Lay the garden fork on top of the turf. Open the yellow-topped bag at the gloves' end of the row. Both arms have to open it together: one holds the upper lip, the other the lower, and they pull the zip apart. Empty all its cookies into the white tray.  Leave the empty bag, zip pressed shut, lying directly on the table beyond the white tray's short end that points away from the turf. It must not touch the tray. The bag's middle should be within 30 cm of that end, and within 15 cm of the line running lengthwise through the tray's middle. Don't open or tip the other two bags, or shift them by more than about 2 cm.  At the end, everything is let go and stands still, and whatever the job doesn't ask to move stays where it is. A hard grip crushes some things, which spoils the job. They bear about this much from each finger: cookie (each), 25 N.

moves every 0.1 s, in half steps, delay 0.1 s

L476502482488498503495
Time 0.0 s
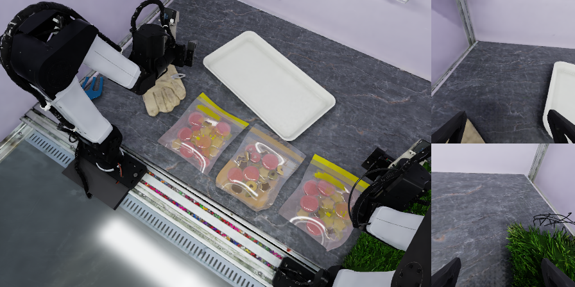C565 R620662314568540562571489430092 L476654410533533589594500465092

L451502465476496504495
L440502456470494505500
L432510447464494507494
L431536438453496509494
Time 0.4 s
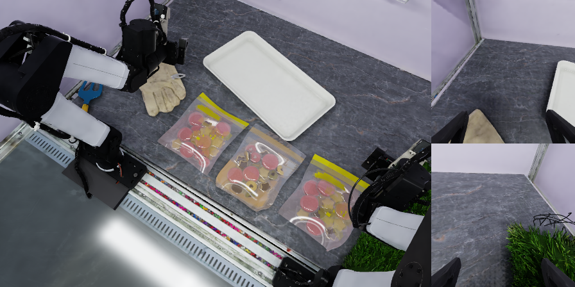C565 R620662314568540562571489430092 L469650407530537588595500468087

L435546437450496511500
L436542435449496510494
L437532433449498510494
L442520440454498506500
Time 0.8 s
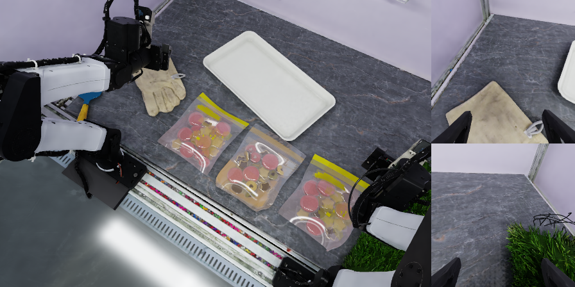C565 R620662314568540562571489430092 L458653399523555580596498473079

L441516436457498507494
L441518431455500508495
L443516432457502507500
L443510432457502507494
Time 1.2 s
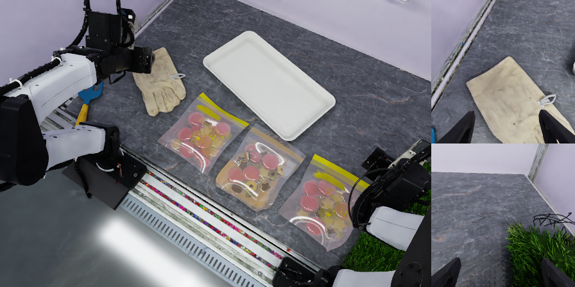C565 R620662314568540562571489430092 L446654391517570569598496480073

L444508429457504507494
L449508433458504506500
L447506430458504506494
L447506427457506504494
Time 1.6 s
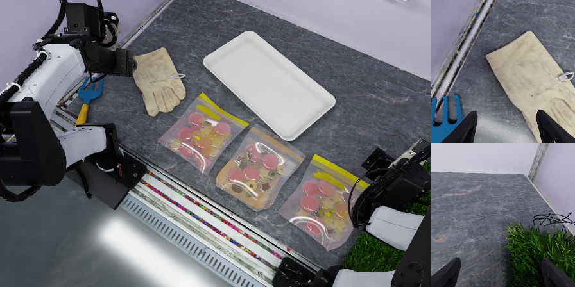C565 R620662314568540562571489430092 L435655383511583555599496486066

L451506432459506503500
L451504429459506503495
L451504429459506503495
L453500432461504502500
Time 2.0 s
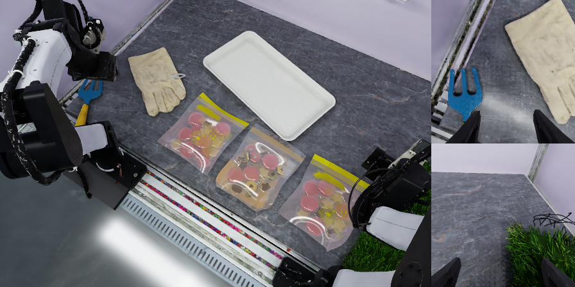C565 R620662314568540562571489430092 L423656374506593536600497490058

L451500432461504502494
L449498433460504505494
L450498435462504504500
L469496449471506503500
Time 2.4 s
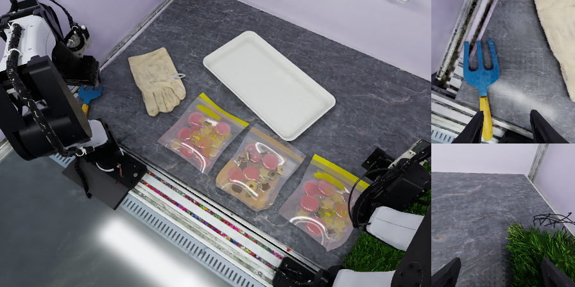C565 R620662314568540562571489430092 L415656367504597522600497494052

L475496454475506502494
L478494459477506501494
L477494460477502501500
L480494465479502501500
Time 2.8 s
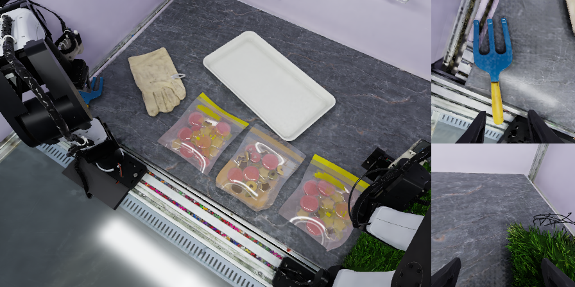C565 R620662314568540562571489430092 L408656362502599510600499494047

L485494467484502501500
L488494470486502500500
L489492472484502498500
L489492476484502498500
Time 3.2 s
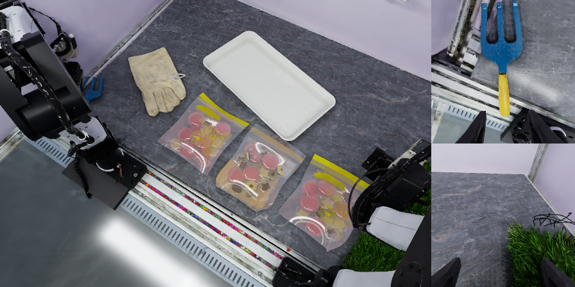C565 R620662314568540562571489430092 L405657359500600505600500494047

L491492475486500497500
L495494477489500498500
L499494479491500497500
L505492485491502497500
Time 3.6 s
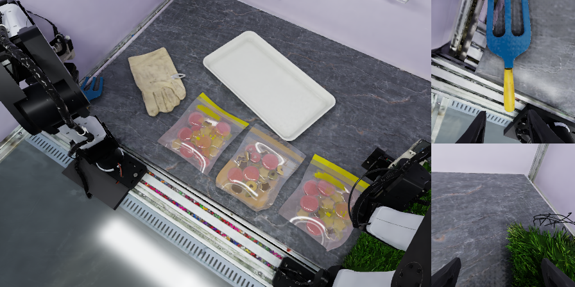C565 R620662314568540562571489430092 L403657358499600502600501495047

L506492487492502495500
L506492487493502497500
L508492487495502496500
L507494488495502496500
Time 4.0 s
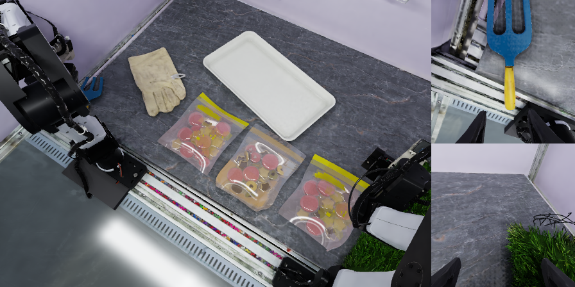C565 R620662314568540562571489430092 L403656357500600500600501494047

L505496492
L504498495
hold
hold
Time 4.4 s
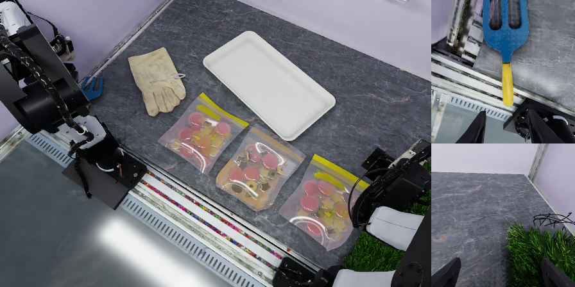C565 R620662314568540562571489430092 L404656356501600498600499493047

hold
hold
L500528512500496500500
L502556525500494500500
L503566527500492500500
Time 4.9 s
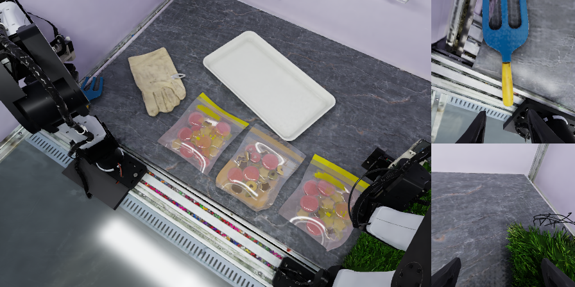C565 R620662314568540562571489430092 L404658357501600498600499494047

L503572527501492502500
L498562525505490504500
L496556524506492506500
L498540518505492504500
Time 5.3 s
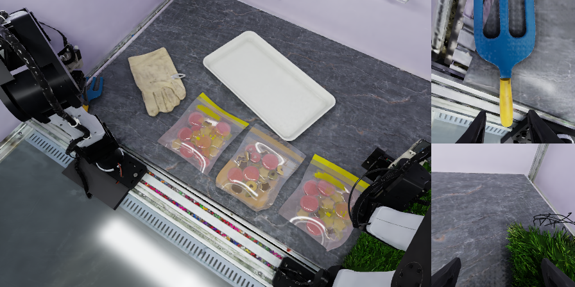C565 R620662314568540562571489430092 L404667359502600496600497496047

L497534514505494504500
L498532511504496502500
L501534504
L502534503
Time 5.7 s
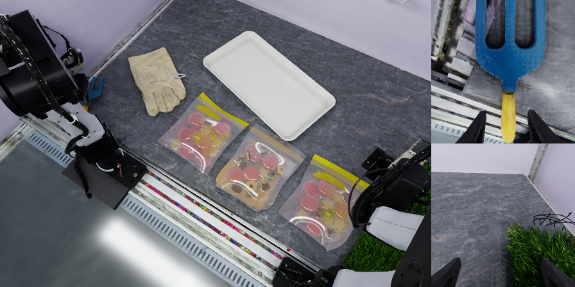C565 R620662314568540562571489430092 L404671360501600498600499497047

L502530503
L502526503
L504524502
L504526499
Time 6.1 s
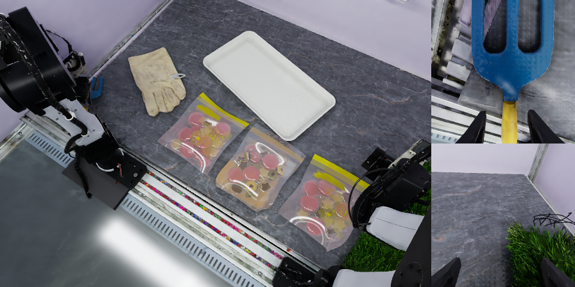C565 R620662314568540562571489430092 L404674361501600498600499497047

L504524499
L504520499500498500492
L504514499501498502492
L504512499500498500484
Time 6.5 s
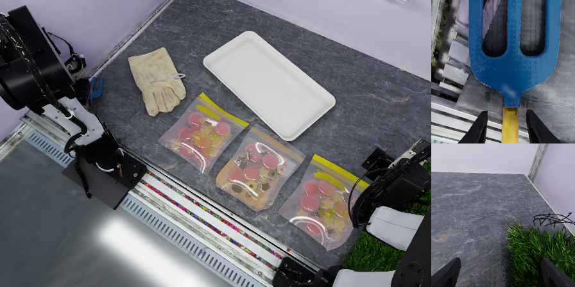C565 R620662314568540562571489430092 L404676361501600498600499497042

L506510498500498500484
L506508498500498500484
L506508498500498500484
L503506498500498500486
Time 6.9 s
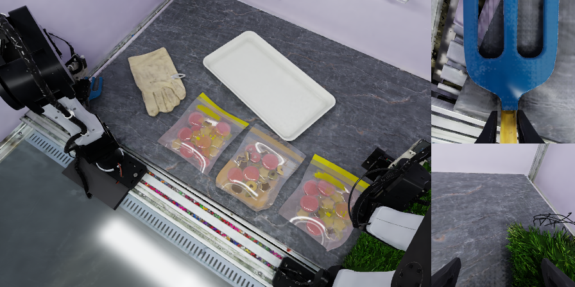C565 R620662314568540562571489430092 L404677361501600498600499498020

L500504500500498500489
L502504499500498500493
L502504499500498500493
L502504499500498500493
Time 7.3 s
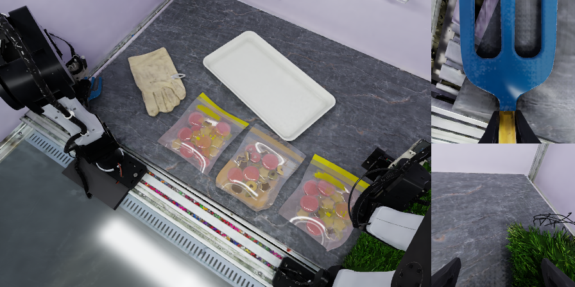C565 R620662314568540562571489430092 L404677360501600498600499498017

L503504498
L503504498
L503504498
L503504498
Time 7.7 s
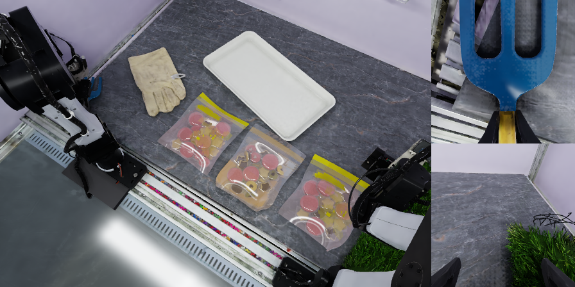C565 R620662314568540562571489430092 L404677360500600498600500498017

L503504498
L503504498
L503504498
L503504498
L503504498
L503504498
L503502498
L503504498
L503504498
L503502498
L509474503
L517446511
L518432517
L525416527
L534412530
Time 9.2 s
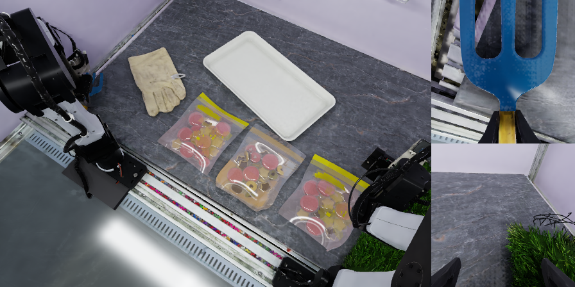C565 R620662314568540562571489430092 L406672363500600499600500498017

L536426519
R475484502498494501492 L546440523497494495490
R449466502496486501492 L555454526497492495490
R428450504496482501500 L566456536498492494490
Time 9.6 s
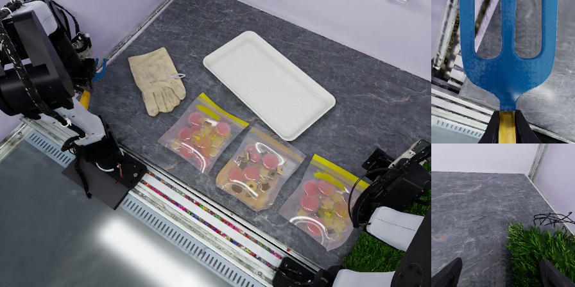C565 R618660314566540564572489432085 L413663369500600499600500497017

R442466499496486501500 L546466527498492494490
R440492492488486503493 L547470531498488494490
R436508487480486506493 L555470536498488494490
R419494489482482505500 L567468547499490496490
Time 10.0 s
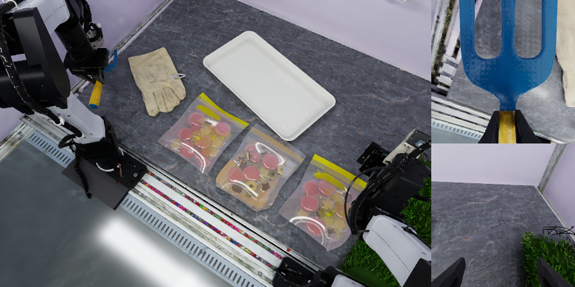C565 R609652316561537570578490438080 L421660373501600498600499499017

R442492488488488503500 L550470537501492494490
R442502488485490503494 L550472529501488494490
R435510488485488503494 L557472525499488496490
R418502491487484502500 L570470531499490496490
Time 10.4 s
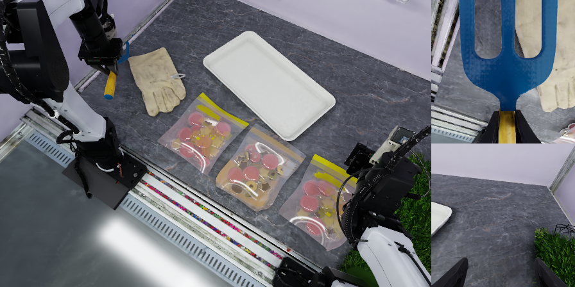C565 R596650316552542575585488448072 L431658380503600499600497502017

R416496493489484502500 L578470528499492496490
R419504489488486500500 L575472520499490496490
R419508489487486502500 L574474511499488496490
R450504490491492501500 L549478506499490496490
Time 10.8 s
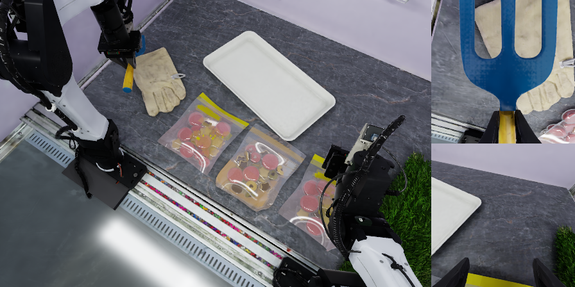C565 R582649316542544579590487460072 L443656384504600499600496502017

R453500490493494500492 L550478500499488496490
R443496494496492501492 L558478498499490496490
R422492498496486501500 L572478496499490496490
R447486499498492501500 L557480499501494497490
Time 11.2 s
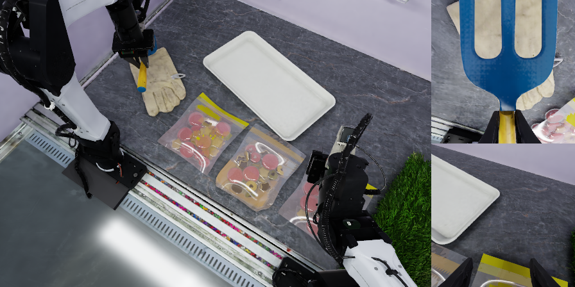C565 R571652315534549580594485469065 L452655383505600499600495506017

R452484500500494500500 L555480493501492497490
R442488499500494500500 L561482487501490497490
R422490501498486501500 L576480484502490496490
R446490502498492501500 L558480491502492496490
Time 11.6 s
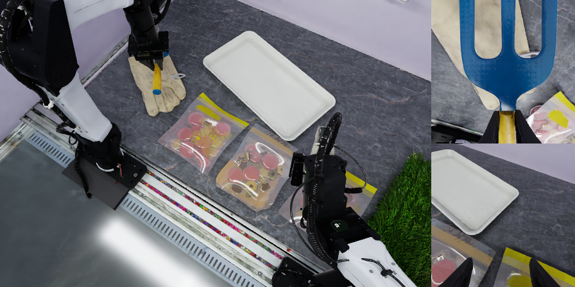C565 R559652315526551582597485479065 L463655380506600499600494507017

R452488503498494501492 L559482492502490496490
R443490501497492499492 L564482489502490496490
R420492502496486501500 L578482485504490495490
R446492502497492499500 L561482491504494495490
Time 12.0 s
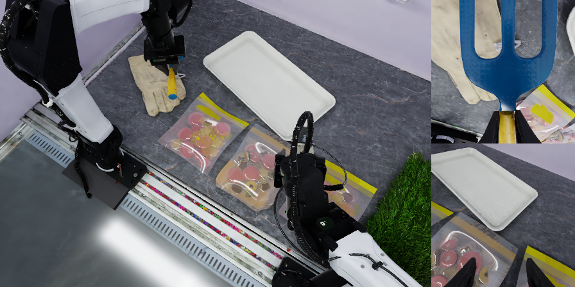C565 R548652316518553583598485489057 L473655376507600498599493509017

R449490507498494501500 L561482494504490495490
R447490511498492501500 L568482491504490495490
R425490513498486501500 L581482485504490495490
R446488512500492500500 L564482489505494497490
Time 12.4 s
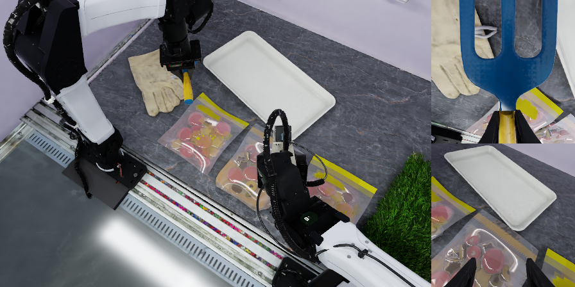C565 R536653317509556583599485499057 L486655371509600498599491511017

R450488523500492500494 L561482494505490497490
R449486536501490502494 L567482492505490497490
R440486544499486503500 L574482490505490497490
R445482536502486503500 L563482490505494497490
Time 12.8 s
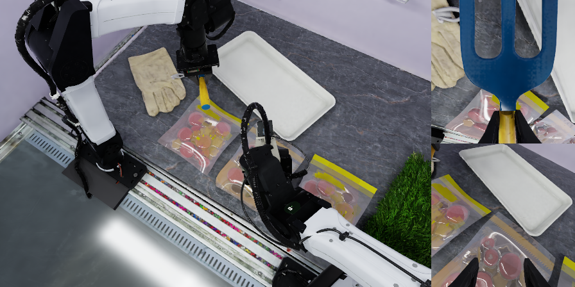C565 R530654320506558581599484503052 L495654368510600499599491513017

R450480537502486503500 L550482496505492497490
R457482537502486503500 L540482500505492497490
R460484541501486502500 L542484501505494497490
R466484536503488501500 L539484501506496498490
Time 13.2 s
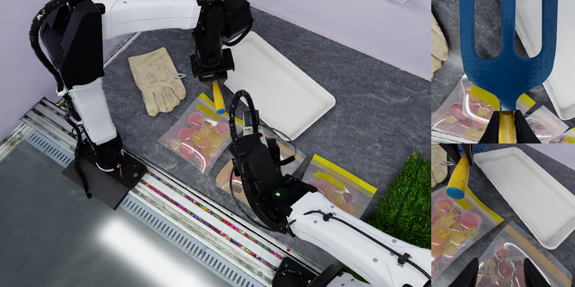C565 R523654325500559581598486510052 L503654364511599499598489516017

R473484532503490501500 L533484503506498498490
R481484529503494501500 L528484506506498498490
R484484527503494501500 L522484507506498498490
R486486526503494501500 L522484507
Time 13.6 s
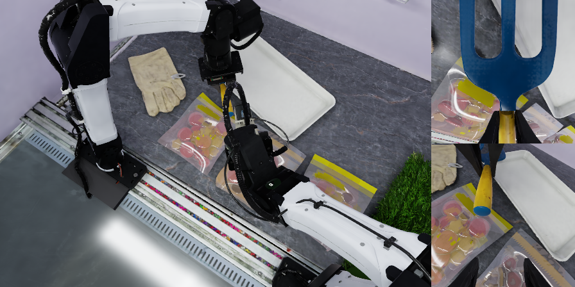C565 R519654328496560580598486515052 L508654362512599499598489517017

R486486526503494501500 L522484507
R486486526 L523484506
R488484522 L518486510
R492484517 L509486511
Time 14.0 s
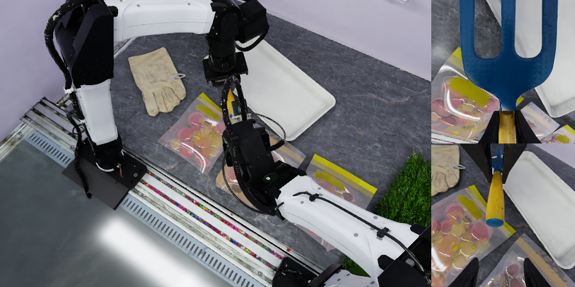C565 R518654330495560580598486517052 L510654362512599499598488517017

R496486512 L506486513
R498486511 L504484514
R498486511 L504484514
R498486511 L504484514
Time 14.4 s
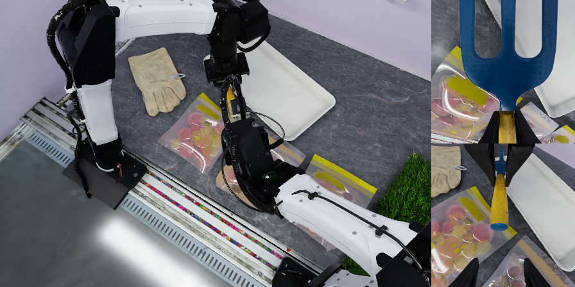C565 R517654331494560580598487517052 L511654362512599500598488517017

R498488511 L502488511
R499494506 L496496505
L494500502
L494502499
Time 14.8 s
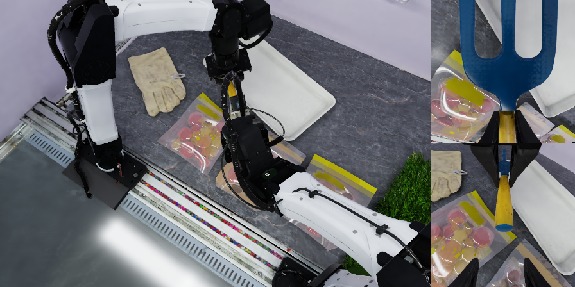C565 R517652332494559581598487517052 L512652363513599502598487517017

hold
hold
hold
R498502518
R495502537
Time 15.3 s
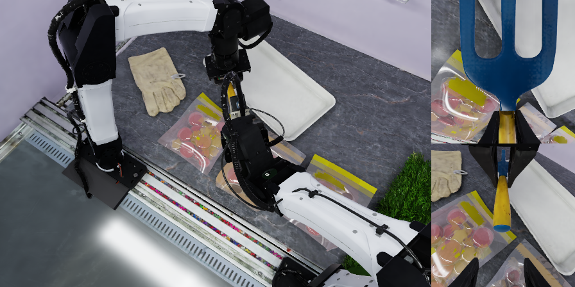C565 R517652332494559581598486517052 L511652363512599502598488517017

R491500552499500503500
R490498550
R488496537
R490498528499496503495
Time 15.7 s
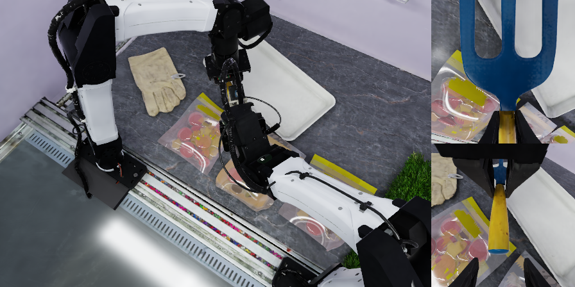C565 R516653340495559580598487516052 L511652363512599502598488517017

R492498524499498503495
R492498524
R494498520
R493500519
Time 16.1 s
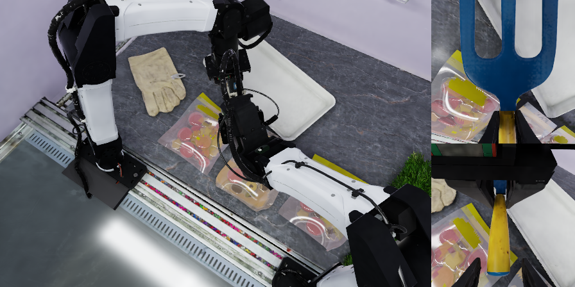C565 R515653344494559580598488516047 L511652363512599502598488517017

R495500510
R496500512
R496500512
R497500514
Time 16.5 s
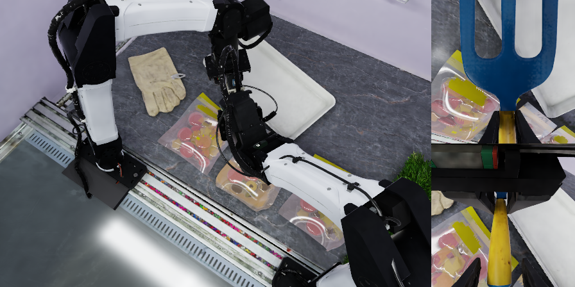C565 R515653346494559580598488516047 L511652363512599502598488517017

R497500509498498501492
R498500504498498501492
R497500499498498501484
R497502499497498499484
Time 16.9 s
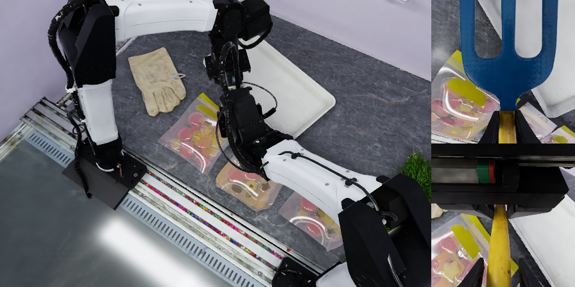C565 R514653348493559580598488517037 L511652363512599502598488517017

R499502498497498499484
R499502498497500499484
R501502497497500499485
R501502497499500498492
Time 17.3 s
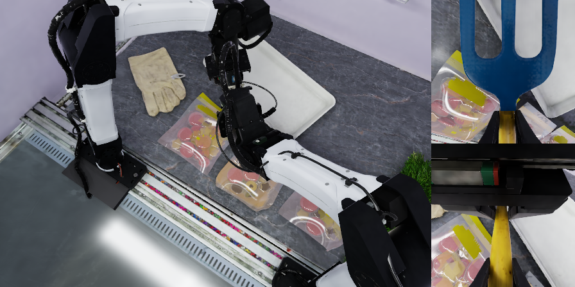C565 R514653348493559580598489517024 L511652363512599502598488517017

R501502497499500498492
R501504497499500498492
hold
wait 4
L500500500500498500528
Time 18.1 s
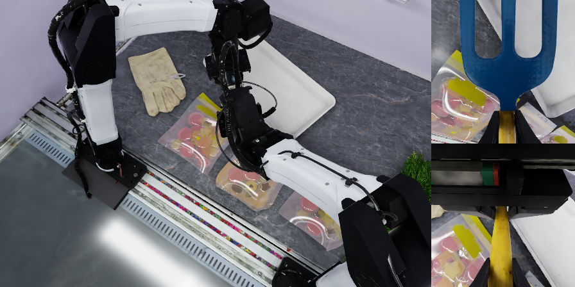C565 R514653348493560580598489517024 L511652363512599502598488517017

L500498500500498500528
L500498500500498500520
R499496503
R501496504
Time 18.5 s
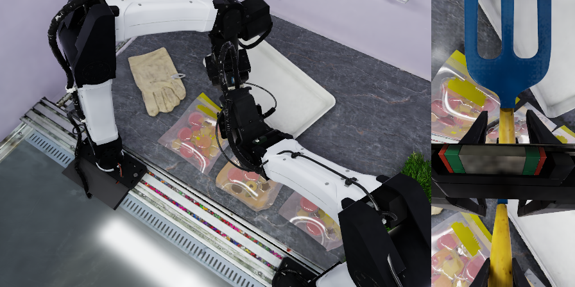C565 R514654347493561579598488518024 L511652363512599502598488517043

R501494504
R499496503 L495472503497504495500
R498494504 L492446505496510491500
R518494484 L487440509495520482500
R537494466 L480442518494528473500
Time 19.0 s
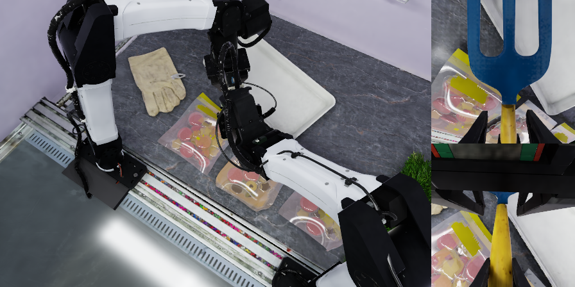C565 R514654347493561579598488518024 L511650363513599500598487515043

R559496447502504503490 L474466519493534471500
R573482443505508504490 L472492516490540471500
R555472459507506507490 L484508508492536477500
R554474462509508506490 L494508509494536476500
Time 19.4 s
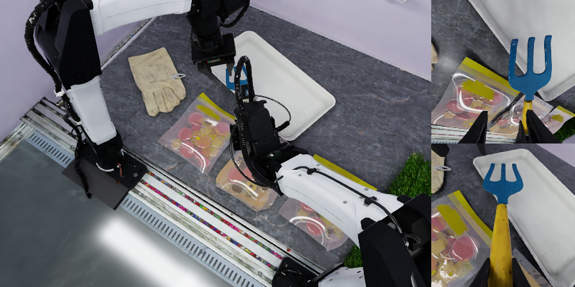C565 R525655339497562579598487514024 L504647368524597492597476505043

R560482461507510507490 L500502512497536471500
R574490452504514507490 L495500515498536468500
R553488468504510507490 L498496511500526474500
R550488467504510507490 L499494510499528472500
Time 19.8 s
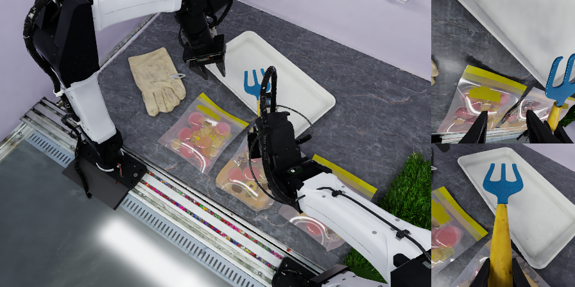C565 R534654334501560580599488508024 L501649369531594486595468496043

R558494460503512505490 L500494512497530471500
R573498447501514504490 L493498514496532469500
R553496461501510504490 L495500510498524475500
R551498462501510504490 L497506507496526476496
